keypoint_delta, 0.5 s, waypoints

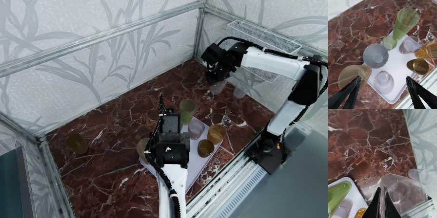R 247 564 603, 0 90 45, 91 -18 37, 10. L 21 560 275, 2 82 57, 100 -2 -1, 94. Camera 759, 0 80 60, 100 0 0

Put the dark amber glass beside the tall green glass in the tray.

R463451326468499485451502497 L348508516383503546428498392
